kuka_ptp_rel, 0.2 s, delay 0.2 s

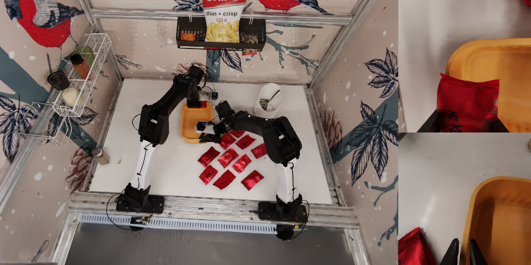R joints 36 121 80 -25 -45 -59, 307 57 65, -18 75 -63, 97 23 -1, 10. L joints -22 136 126 -58 3 67, 506 89 99, 32 -18 -93, -95 -4 -32, 45. Camera -188 40 974, 51 3 -86, 6 -100 0

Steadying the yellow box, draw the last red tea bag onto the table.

R: GRIP(6.1)
L: PTP_REL {A1 0.22, A2 0.56, A3 0.12, A4 1.72, A5 -0.24, A6 -0.97}
L: GRIP(41.7)
